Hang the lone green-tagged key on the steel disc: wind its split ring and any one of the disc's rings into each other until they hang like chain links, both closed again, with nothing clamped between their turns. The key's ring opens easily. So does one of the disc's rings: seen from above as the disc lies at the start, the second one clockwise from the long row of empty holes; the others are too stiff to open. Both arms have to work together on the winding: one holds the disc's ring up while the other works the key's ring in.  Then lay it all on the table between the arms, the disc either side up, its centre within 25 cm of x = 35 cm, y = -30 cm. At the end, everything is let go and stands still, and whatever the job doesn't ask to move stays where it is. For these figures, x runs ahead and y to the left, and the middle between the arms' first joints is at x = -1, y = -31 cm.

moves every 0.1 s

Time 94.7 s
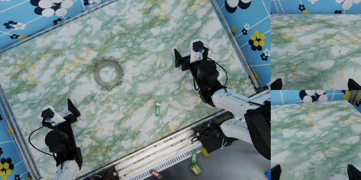C587 R555688308473541587596500529092 L414687242461541582590500543093

R486500507497498501460 L503502507498504500460
R473501513495496502460 L505504514496508501460
R461500519493494503460 L507505521495512501460
R455499520492493504460 L508506524495514502460
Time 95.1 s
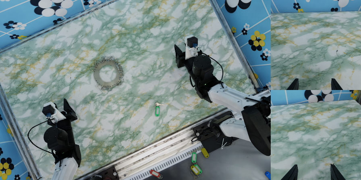C587 R547687312469544584594503533034 L415688246466544584593501537036

R455502516490493504465 L510507523494515502463
R456505513489494503484 L512508522494515501483
R456506510488494502500 L512507522494516501500
R455506508488494502500 L512508521495516501500
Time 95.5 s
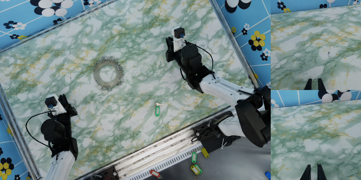C587 R533687317461549578591509540008 L417689253477547585597503524008

R457506507488494502500 L512508520495516501500
R456506504487494502500 L514509519495517501500
R456507502487494502500 L514508519495517501500
R457507501487494501500 L514507518496516501500
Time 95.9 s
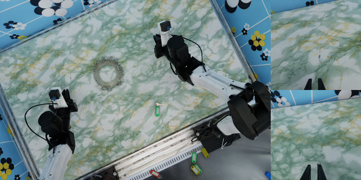C587 R519687319455555570588515545008 L420691259489551585599505510008

R456507498487494501500 L514508517496516500500
R456507496487495500500 L514508516496517500500
R459506494487495500500 L514508515497516500500
R458506491487495500500 L515507515498517500500
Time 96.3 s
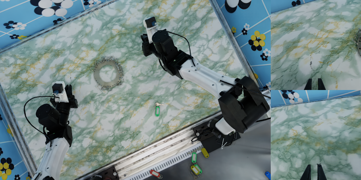C587 R505687319450561562585521548008 L423693264501554584600505495008

R458506489487495500500 L516508515498517499500
R461507489487496499500 L514506514498516499500
R460507486487495499500 L515505514498517499500
R460507484486495498500 L516505513499517499500
